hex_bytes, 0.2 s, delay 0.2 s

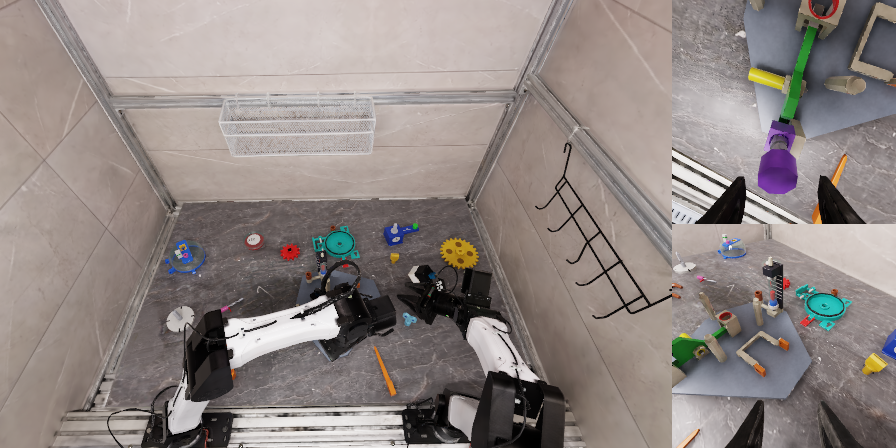R 179 760 393, -74 41 53, 58 -1 82, 39. L 0 777 271, -12 98 17, 82 0 57, 49. Camera 896, -1 77 64, 100 1 0

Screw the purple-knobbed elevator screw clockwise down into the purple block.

8008008008008008009127FF800842800800800750
